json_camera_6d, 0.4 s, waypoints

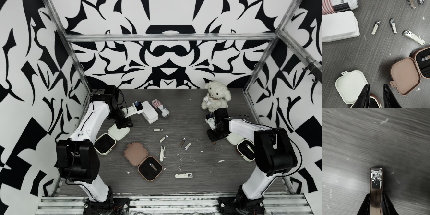R 298 173 972, -9 42 90, 95 -25 21, 16. L -158 82 847, 39 44 81, 40 71 -58, 18. Camera 885, 1 -63 -78
{"right": {"position": [0.298, 0.173, 0.972], "rotation": [-0.311, -0.874, 0.374, 0.946, -0.248, 0.208], "gripper": 0.016}, "left": {"position": [-0.158, 0.082, 0.847], "rotation": [0.828, -0.552, -0.098, 0.405, 0.709, -0.577], "gripper": 0.018}}

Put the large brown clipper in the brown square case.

{"right": {"position": [0.280, 0.162, 0.941], "rotation": [-0.330, -0.867, 0.373, 0.940, -0.263, 0.219], "gripper": 0.000}, "left": {"position": [-0.158, 0.082, 0.847], "rotation": [0.828, -0.552, -0.099, 0.404, 0.709, -0.578], "gripper": 0.017}}
